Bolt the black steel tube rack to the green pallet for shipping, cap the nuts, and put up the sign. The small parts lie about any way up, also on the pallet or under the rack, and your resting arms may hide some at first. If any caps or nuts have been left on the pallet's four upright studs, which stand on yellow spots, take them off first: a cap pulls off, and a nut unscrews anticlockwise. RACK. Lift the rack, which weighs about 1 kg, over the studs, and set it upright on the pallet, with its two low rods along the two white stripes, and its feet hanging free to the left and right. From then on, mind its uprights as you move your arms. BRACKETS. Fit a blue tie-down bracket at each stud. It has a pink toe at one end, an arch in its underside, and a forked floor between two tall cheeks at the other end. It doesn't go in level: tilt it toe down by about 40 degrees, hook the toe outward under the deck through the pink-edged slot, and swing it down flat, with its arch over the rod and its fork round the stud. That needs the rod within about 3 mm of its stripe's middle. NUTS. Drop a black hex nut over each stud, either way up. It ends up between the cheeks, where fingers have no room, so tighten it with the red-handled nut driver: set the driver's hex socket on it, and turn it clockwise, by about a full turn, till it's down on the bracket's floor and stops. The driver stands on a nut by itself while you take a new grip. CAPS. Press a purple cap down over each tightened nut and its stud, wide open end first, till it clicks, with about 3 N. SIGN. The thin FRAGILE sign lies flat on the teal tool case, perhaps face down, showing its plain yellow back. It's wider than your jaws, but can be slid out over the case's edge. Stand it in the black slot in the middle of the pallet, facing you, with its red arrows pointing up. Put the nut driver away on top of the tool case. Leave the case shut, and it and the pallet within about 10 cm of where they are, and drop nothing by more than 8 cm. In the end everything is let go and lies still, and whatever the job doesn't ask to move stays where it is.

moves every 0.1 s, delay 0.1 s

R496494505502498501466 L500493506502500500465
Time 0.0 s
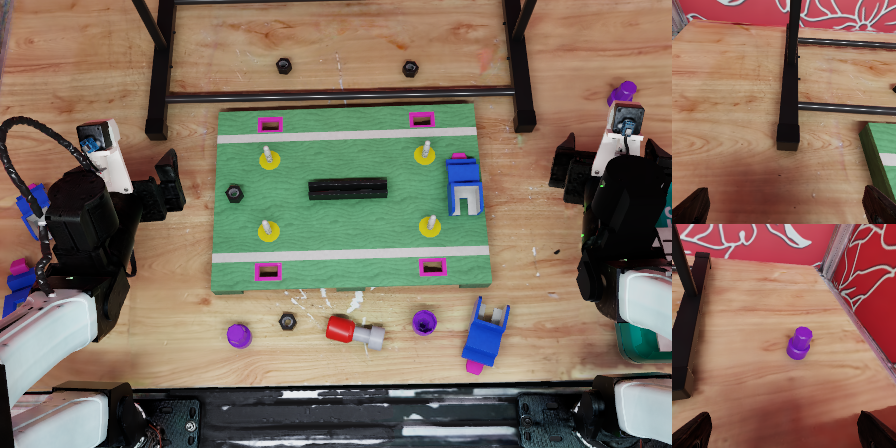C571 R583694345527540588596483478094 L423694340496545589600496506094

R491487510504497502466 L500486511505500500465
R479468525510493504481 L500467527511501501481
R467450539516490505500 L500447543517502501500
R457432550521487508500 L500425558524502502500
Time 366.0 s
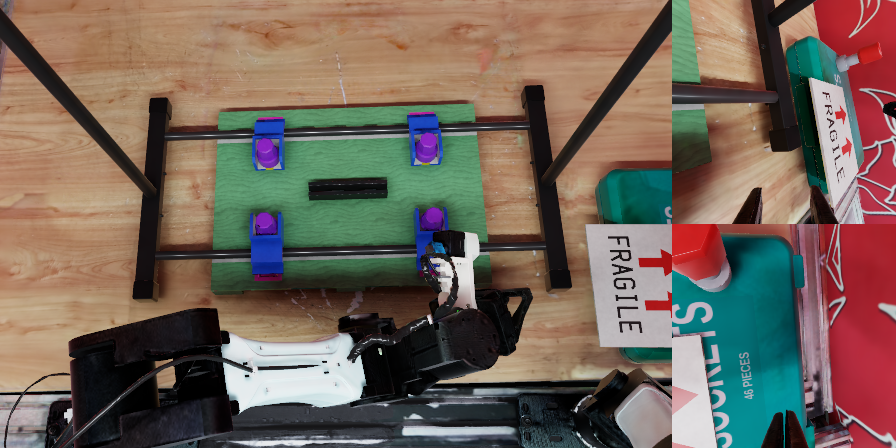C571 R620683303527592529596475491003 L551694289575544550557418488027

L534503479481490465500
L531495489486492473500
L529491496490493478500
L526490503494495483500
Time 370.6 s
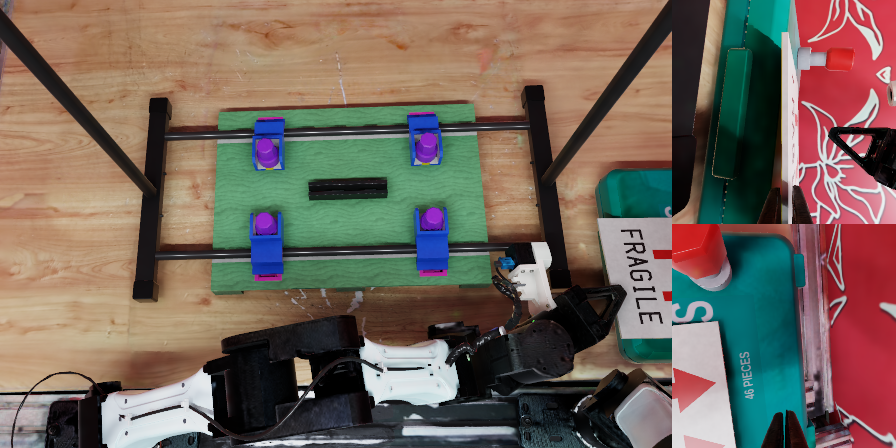C571 R620684303527592528596475491003 L581695292584520550517402511005

L497498497499501505496
L497488497499501505496
L497479497499501505496
L497470497499501504496
L498462497
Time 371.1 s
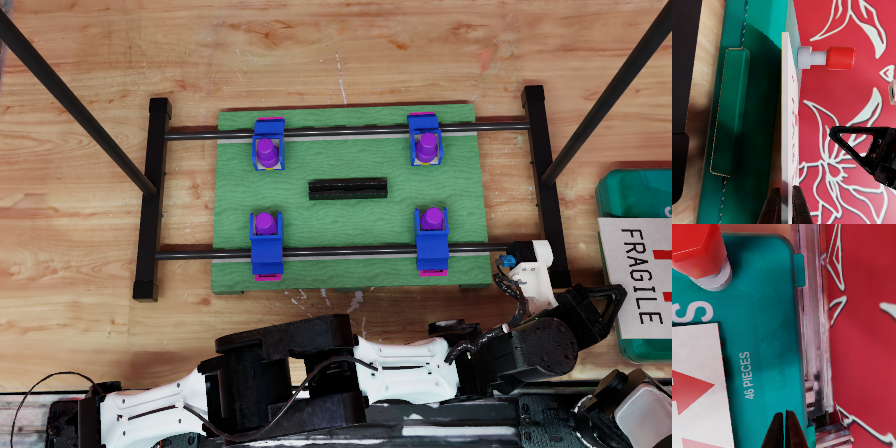C571 R620684303527592528596475491003 L580693292584524549521403511005

L499457498
L500453499500499497496
L500457500500499495496
L501460500501498493496
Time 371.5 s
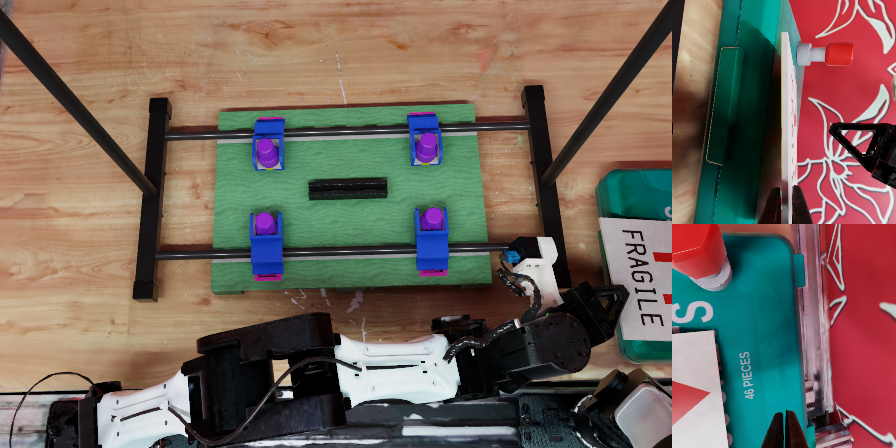C571 R620684303527592528596475491003 L579690291583530548527405512005

L502462501501498492496
L502463501501498492496
L502463501501498492496
L502463501501498491496
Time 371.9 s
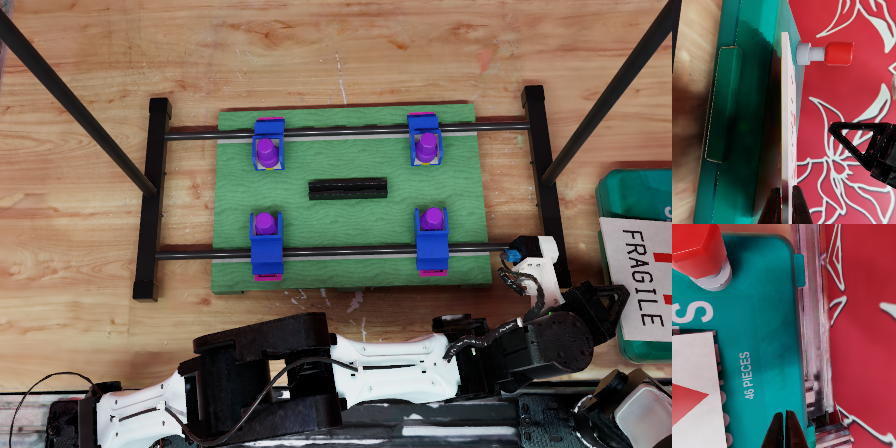C571 R620684303527592528596475491003 L579690291583531547528405512005

L502464501501498491496
L502469501501498492496
L503476501501499493497
L503477501501499492497
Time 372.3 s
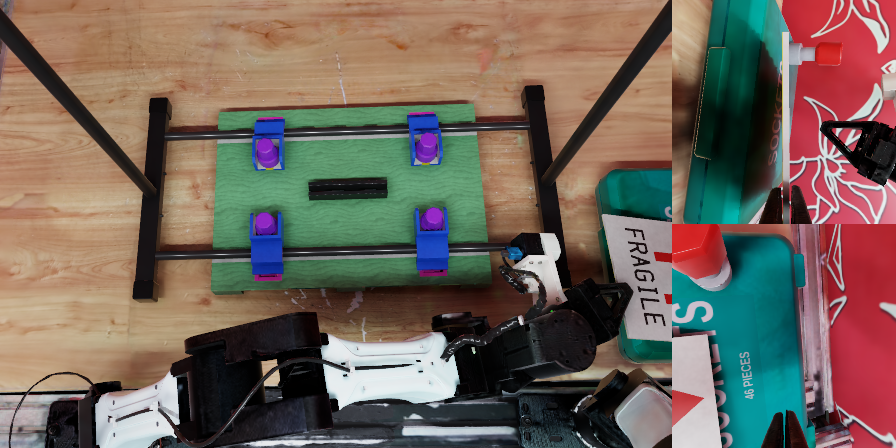C571 R620684303527592528596475491003 L579687291583530547528405512004

L503477502501499492497
L503479502501499493497
L503482502501499494497
L502489501501499496497
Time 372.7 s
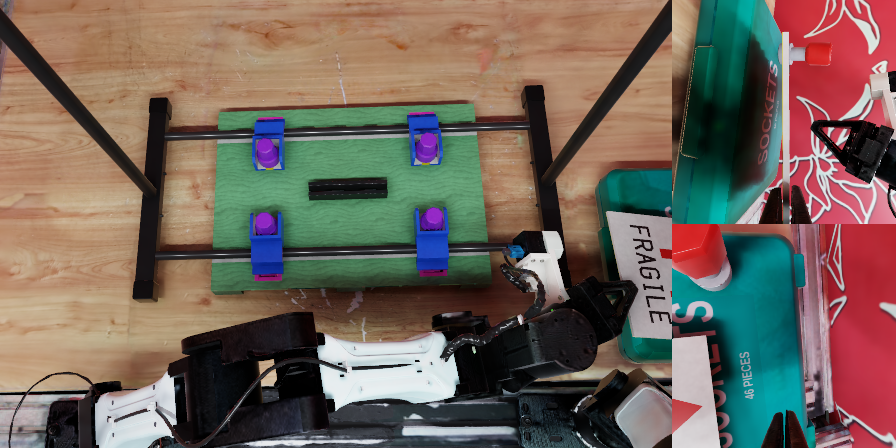C571 R620684303527592528596475491003 L580682291584526548523403512004

L501496501
L500502501
L499504500
L500505500
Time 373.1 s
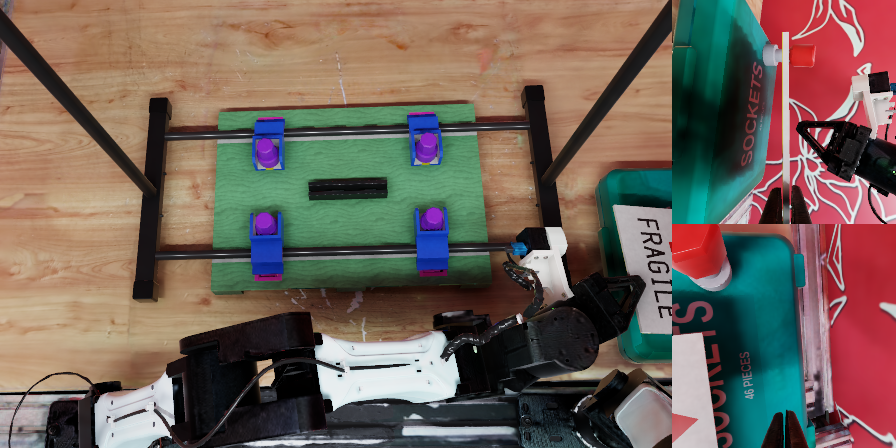C571 R620684303527592528596475491003 L580680292584524549520403512004

L500505500
L495501503499498499497
L490498506498495498497
L483495508496493496497
L477494509496492495497
R493501503504503504527 L466491509495490494497
R485502507508507509527 L458488509495489492497
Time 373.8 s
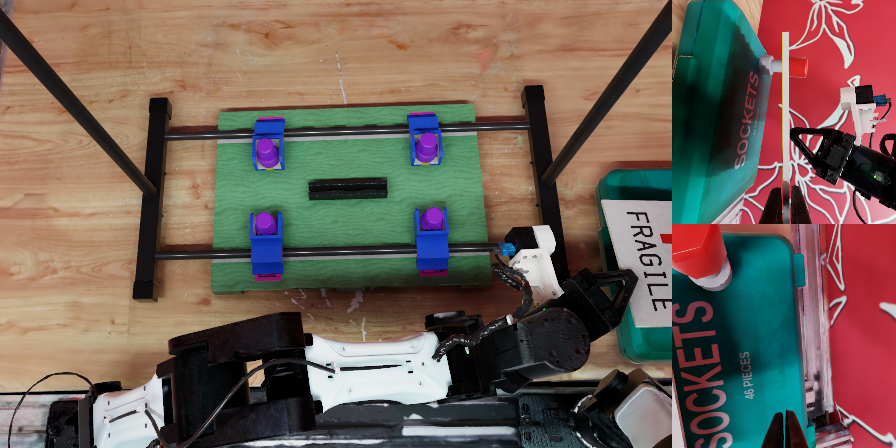C571 R619684303527592528596475491016 L575677293582521554514402516004

R465504514516513519514 L441487504497489493497
R448504521524517528500 L430485498499489494497
R431505526528520538500 L416488495503488497497
R423504527528522545500 L409489495507487499497
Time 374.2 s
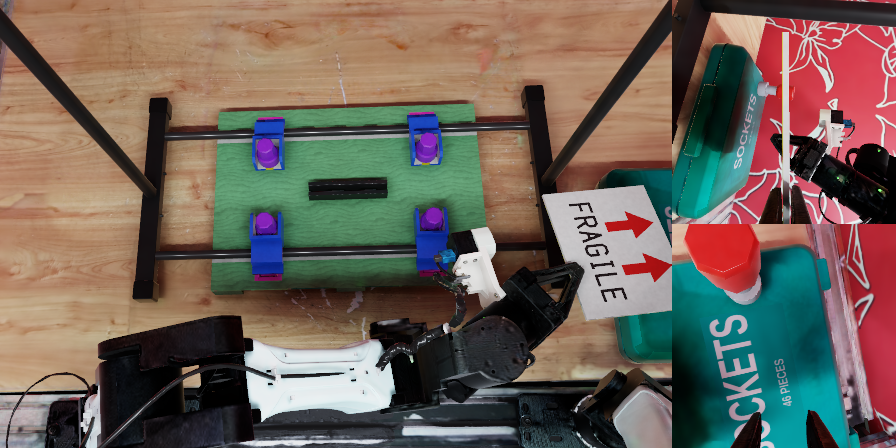C571 R610686305516591538597492477030 L557672294577518561508402518004

R421501527524521551500 L404493499509485501497
R420499525521519555500 L403496507511482502497
R422495522515516558500 L402498513512480503497
R423491519511512559500 L402501515511479503497
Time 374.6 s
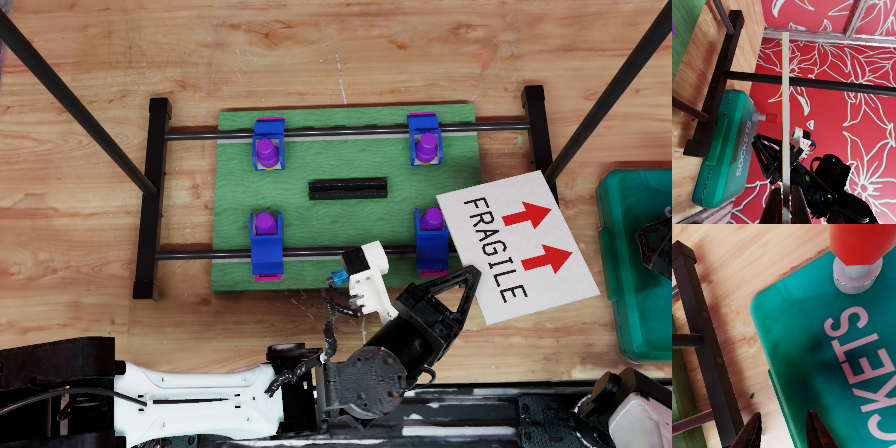C571 R584689310482579558580546462030 L523666292566509574502401510004

R424487514505507559500 L408503513510480502497
R424484510501503559500 L414505512508482502497
R428482504495498556500 L436508509506486503497
R432480499492494552500 L455511506504490504497
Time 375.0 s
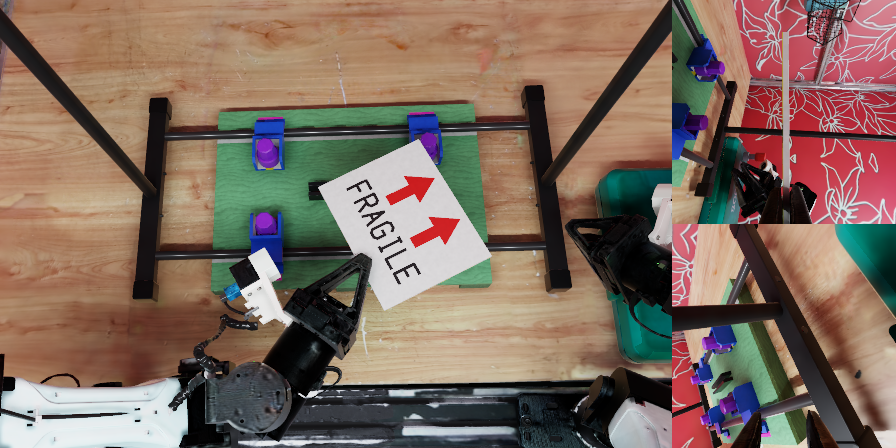C571 R562690311447560559542580457030 L495663295552500586496400502004

R438479495489490546500 L477514505502494506497
R441479490488487541500 L489518503501497508497
R448479489489484535500 L495518502501499509497
R454478489490483530500 L496518502501500509497
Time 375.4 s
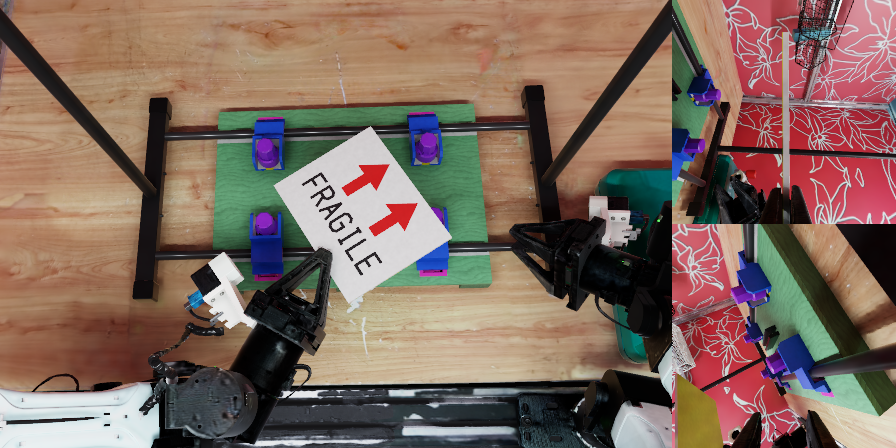C571 R544687307421541545514585448030 L490661296547497588492400500004

R458473491495481525500 L497519501501500510497
R459469491499478522500 L498520501500500510497
R456464493507474519500 L499517501500501509497
R454460495514471518500 L500513501500501507497
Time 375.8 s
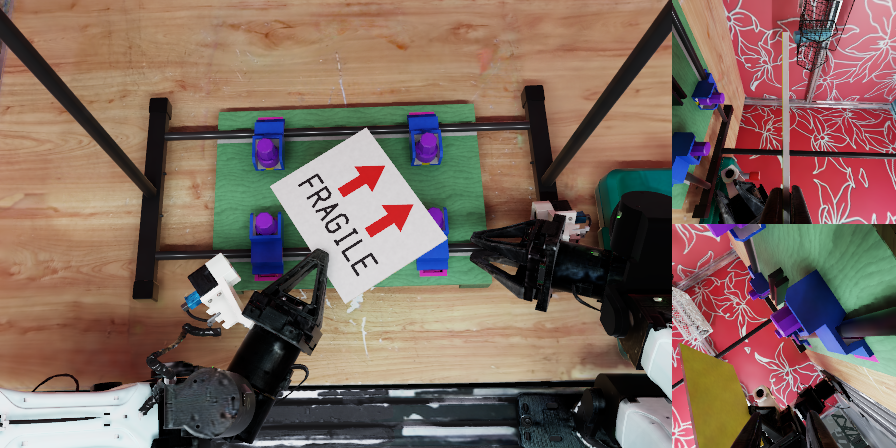C571 R533684305408527528507581442030 L489663296547498588495400500004

R461460502522475515500 L501510500500501505497
R470457510530481513500 L503506499500502504497
R482455519537490511500 L503503499
R490456522539495509500 L502501499
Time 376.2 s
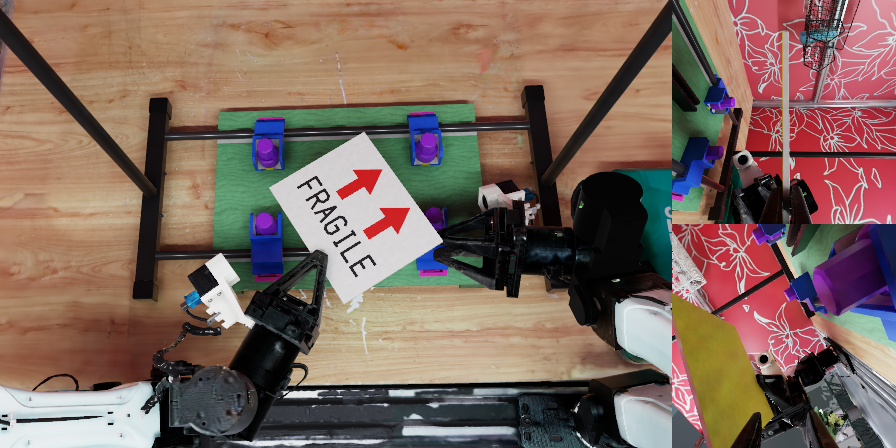C571 R521677305401512509507590457030 L489666296547500588501400500004

R495459524540501507500
R496462526540505506500
R491471523531505504500 L499498500
R486480520522505502500 L499498500
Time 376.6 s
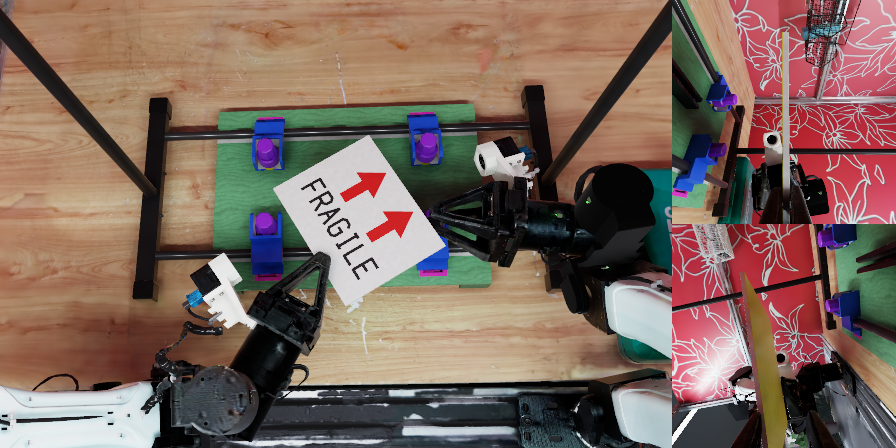C571 R520670310401504512501598482030 L490667296548501588502400500004

R483485513515503501500 L499498500
R483490510510502501500 L499498500
R489493509508502501500
R493494509507502501500
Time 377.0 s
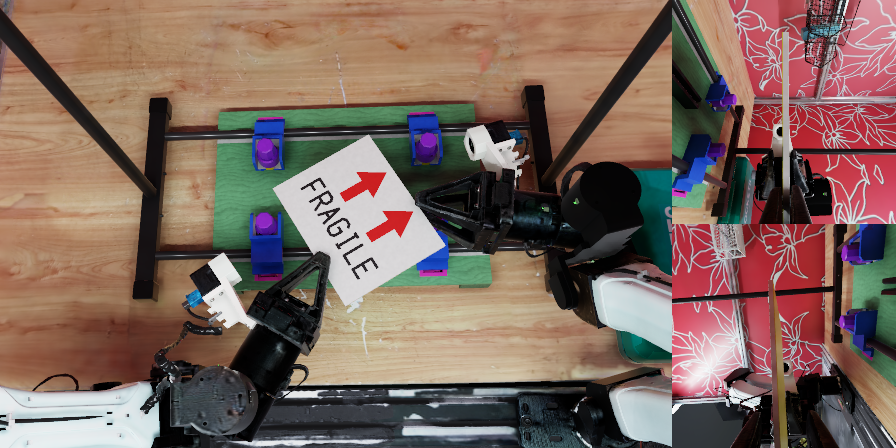C571 R515667312401501513500600492030 L490666296548500588501400500004

R497492508507502501500
R497492507507501501500
R497492506506500500500
R497492505506500500500
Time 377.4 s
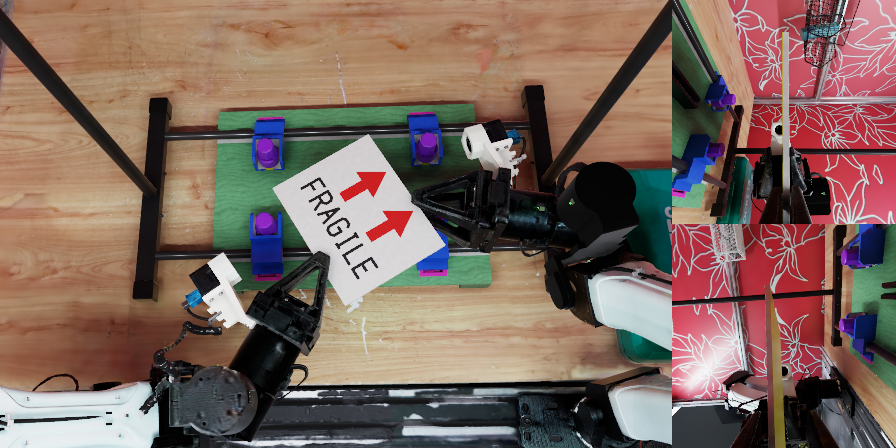C571 R515667313401501514500600493030 L490666296548500588501400500004

R497494504505500500500
R498499502
hold
hold
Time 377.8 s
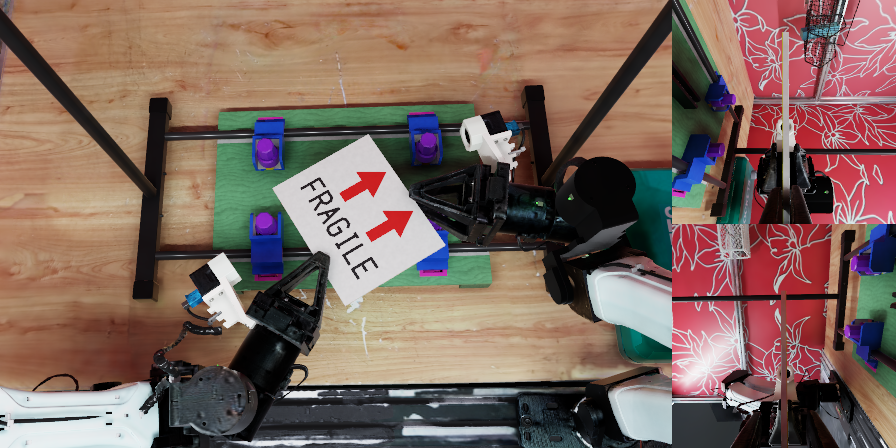C571 R514666314401500514500600497030 L490666296548500588501400500004

hold
hold
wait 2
R495500502500501501500
R489499504501501501500
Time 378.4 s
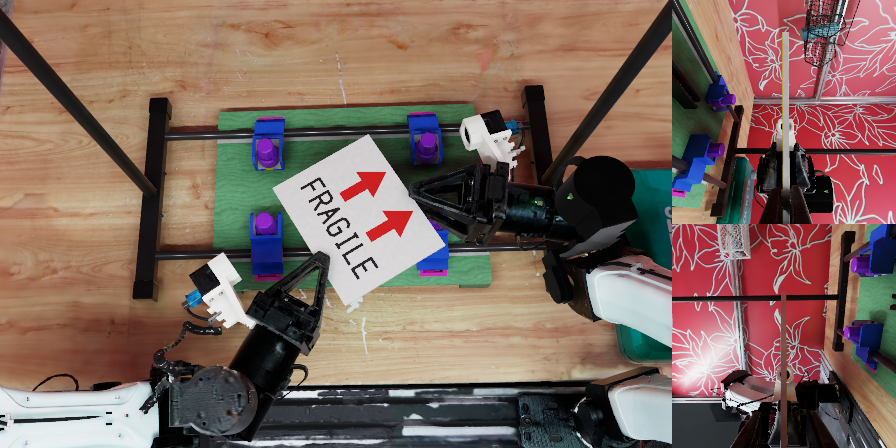C571 R514666315401500515500600498030 L490666296548500588501400500004

R483498506
R481496507
R480496507502502501500
R480497507
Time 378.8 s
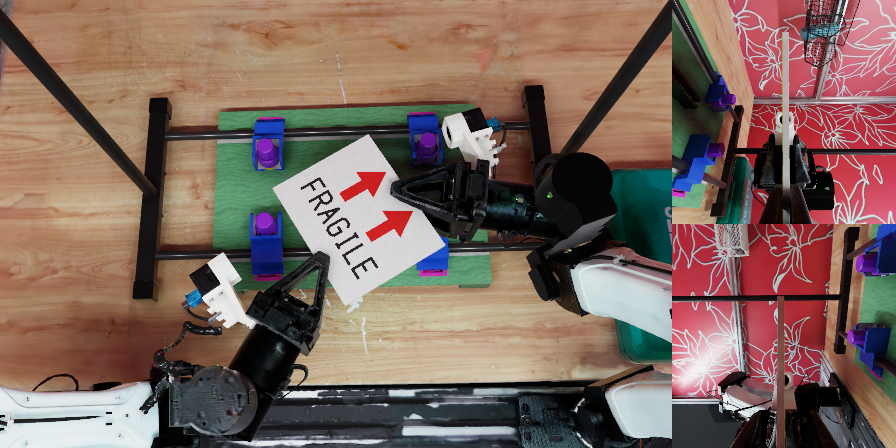C571 R508666315401500513500600498030 L490666296548500588501400500004

R481498506
R482498506
R490498505
R494499501
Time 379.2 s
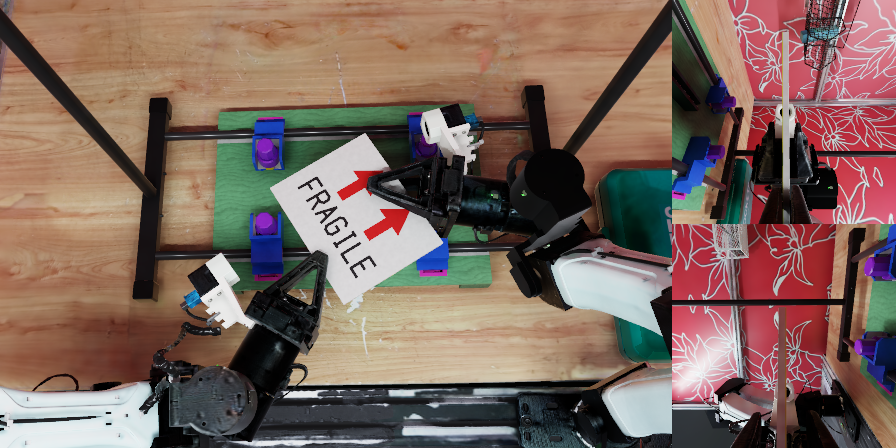C571 R502666317401500515500600499030 L489666296546500589501400500004

R497499498 L504500498
R497499497 L504500498
R497499496501498501471 L504500498
R497499496501498501471 L504500498
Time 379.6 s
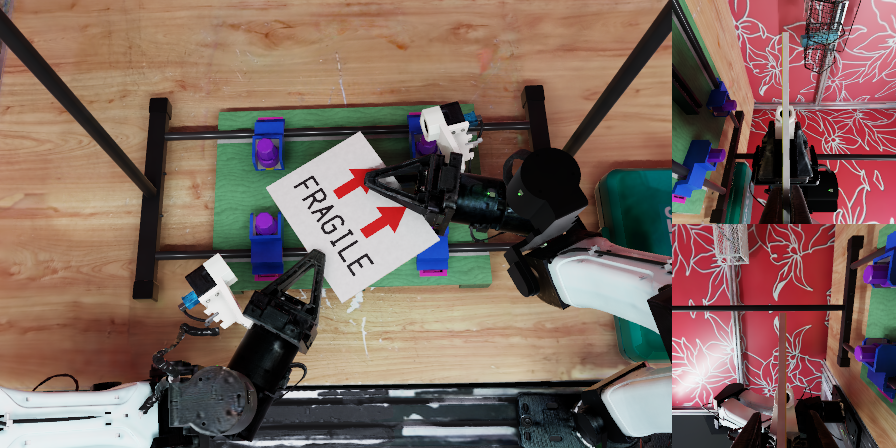C571 R502666318402500517500600499013 L488665296545500589499400500004

R497498495501498501488 L504502498
R497502495 L506501498500503502497
R497502495 L506501498500503502497
R497502495 L506501498500503502497
R497502495 L507501498500503502497
R497502495 L506501498500503502497
R497502495 L506501498500503502497
R497502495 L506501498500503502497
R497502495 L506501498501503502497
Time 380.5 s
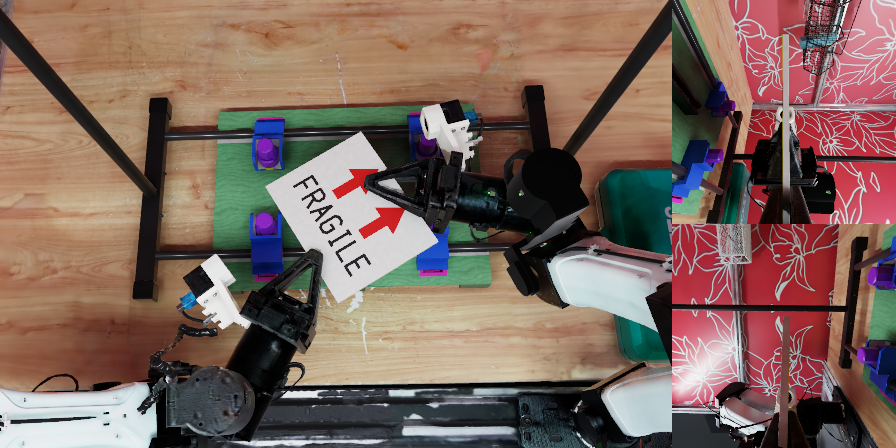C571 R502665318401499517499600500004 L488666296545500589499400500004

R497502495 L507501498500503502497
R498502495 L507501498500503501497
R498502495 L507501498500503502497
R497502495 L507501498500503502497
R497502495 L507501498500503502497
R498502495 L507501498501503502527
R498502495 L507501498500503501526
R498501496 L505501499500502501519
R503501501
R504501502 L497500502500497501500
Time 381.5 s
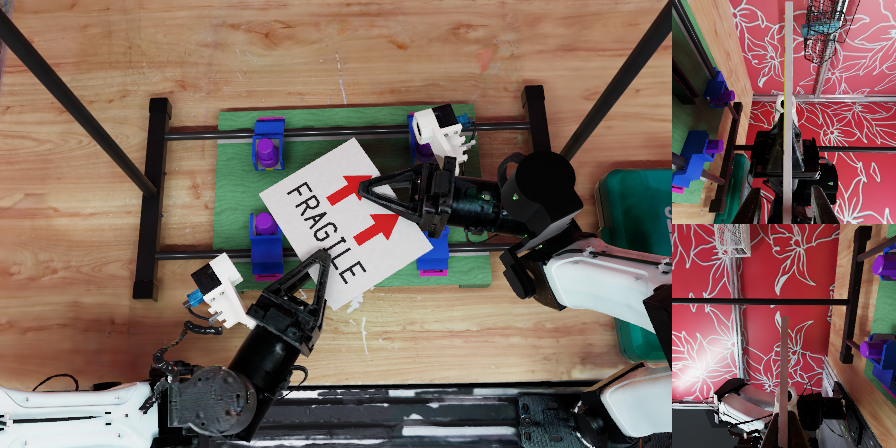C571 R500665316401499514499600500004 L490666295550500587500400500028

R504501502 L497501502500497501500
R502501501 L492502498500496501500
R502501501 L487502494500495501500
R502501501 L483502486500495501500
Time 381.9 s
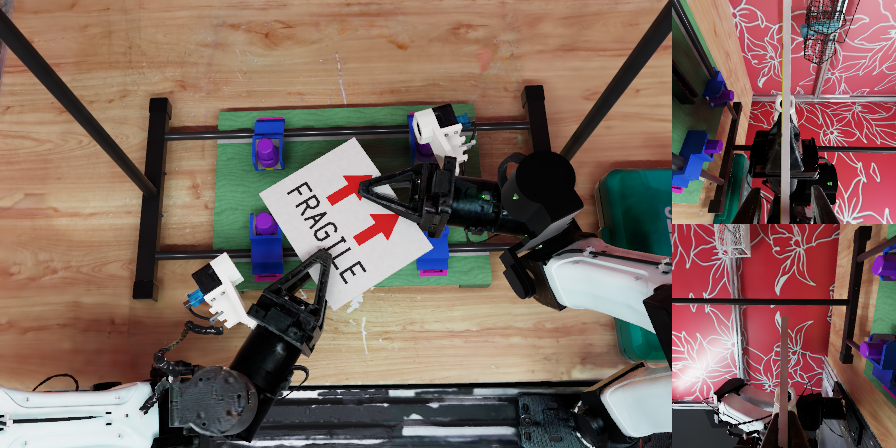C571 R500665316401499514499600500004 L490666295549500587500400500028

R502501500 L478503481500495501500
L478506482500496502500
L481508485500497503500
L485508493500497504500
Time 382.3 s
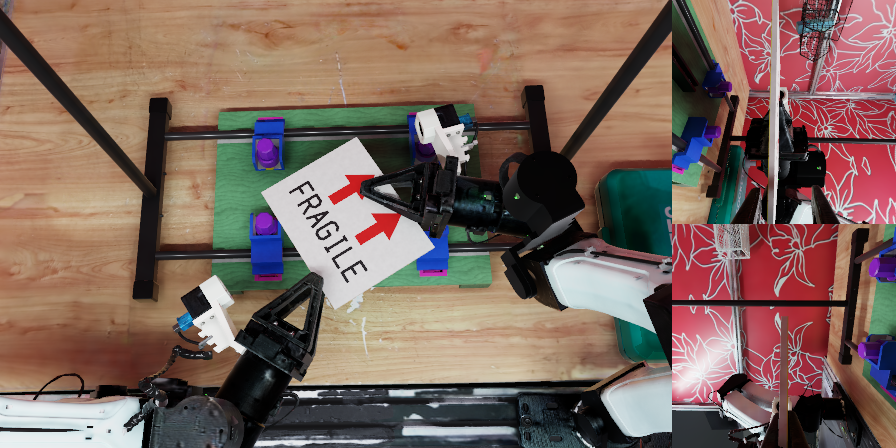C571 R500666317401499515499600499004 L488664288550499587497400500028

L488509498500496504500
L490509502500496504500
L491510502500497504500
L493509502500498504500
